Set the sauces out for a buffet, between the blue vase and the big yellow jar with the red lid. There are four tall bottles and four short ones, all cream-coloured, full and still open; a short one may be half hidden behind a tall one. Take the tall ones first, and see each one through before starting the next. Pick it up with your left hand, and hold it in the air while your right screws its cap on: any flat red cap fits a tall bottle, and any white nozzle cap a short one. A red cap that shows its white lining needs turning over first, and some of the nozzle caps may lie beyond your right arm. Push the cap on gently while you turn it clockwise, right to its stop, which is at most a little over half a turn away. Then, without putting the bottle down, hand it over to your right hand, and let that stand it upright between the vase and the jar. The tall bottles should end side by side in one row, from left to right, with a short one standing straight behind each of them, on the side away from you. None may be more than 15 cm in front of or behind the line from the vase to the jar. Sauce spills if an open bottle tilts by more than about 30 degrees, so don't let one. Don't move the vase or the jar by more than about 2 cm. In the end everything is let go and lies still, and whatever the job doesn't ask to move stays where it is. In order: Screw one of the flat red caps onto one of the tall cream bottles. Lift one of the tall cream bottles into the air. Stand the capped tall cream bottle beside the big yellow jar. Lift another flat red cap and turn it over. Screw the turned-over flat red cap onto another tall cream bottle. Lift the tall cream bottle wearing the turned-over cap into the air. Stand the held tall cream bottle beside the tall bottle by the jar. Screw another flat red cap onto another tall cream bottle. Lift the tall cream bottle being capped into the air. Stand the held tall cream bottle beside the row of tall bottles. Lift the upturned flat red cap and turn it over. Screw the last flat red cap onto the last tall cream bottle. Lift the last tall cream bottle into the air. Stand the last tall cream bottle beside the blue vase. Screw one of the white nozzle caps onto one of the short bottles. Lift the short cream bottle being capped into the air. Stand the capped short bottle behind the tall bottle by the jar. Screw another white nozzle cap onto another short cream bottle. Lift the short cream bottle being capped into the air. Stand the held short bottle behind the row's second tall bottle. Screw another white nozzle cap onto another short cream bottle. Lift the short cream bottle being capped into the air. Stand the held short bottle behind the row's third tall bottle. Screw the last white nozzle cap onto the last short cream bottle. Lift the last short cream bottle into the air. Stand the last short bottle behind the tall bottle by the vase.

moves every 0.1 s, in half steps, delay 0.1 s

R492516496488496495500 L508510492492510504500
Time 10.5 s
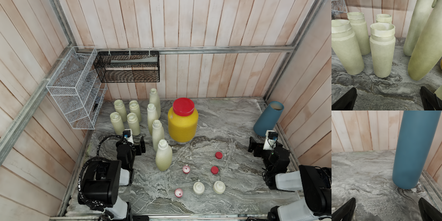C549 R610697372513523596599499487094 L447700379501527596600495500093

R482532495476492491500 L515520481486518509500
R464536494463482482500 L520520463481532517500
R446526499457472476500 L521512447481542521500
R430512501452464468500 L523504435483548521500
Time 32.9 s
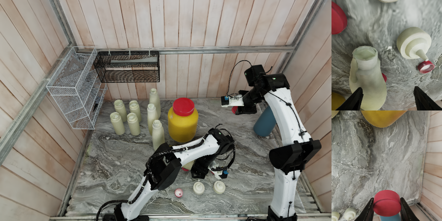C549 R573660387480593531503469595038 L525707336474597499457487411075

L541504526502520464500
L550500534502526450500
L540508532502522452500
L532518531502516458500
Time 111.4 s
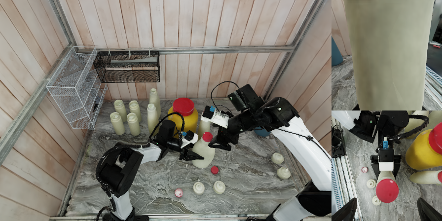C549 R534643342445582519532500595090 L533678342595509470470499405045

R496500502
hold
hold
hold
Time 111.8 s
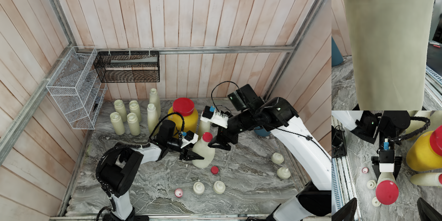C549 R534643342444581518531500595090 L533678342595509470470499405045

hold
R494504506502500502500
R490508510504502504500
R485526513
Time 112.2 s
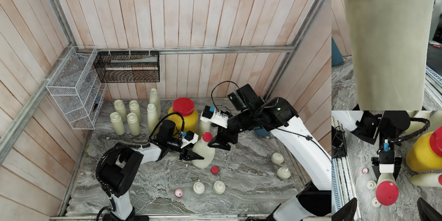C549 R533644343444581518531500595090 L533678342595509470470499405045

R481538511
R480542507
R482540505506502504500
R482532501506500504500
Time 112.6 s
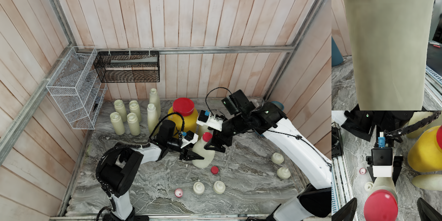C549 R531653344445582517531502595090 L533678342595509470470499405045

R484522499506500504500
R488510499506502504500
R494504496
R496494494
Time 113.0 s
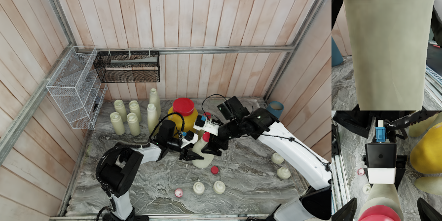C549 R529659345444582516530502595090 L533678342595509470470499405045

R498490494
R498488494
R500492492
R502492492
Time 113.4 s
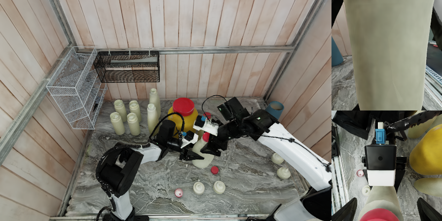C549 R529659345443581517530501595090 L533678342595509470470499405045

R502492492
R502492494
R504496498
R504502500
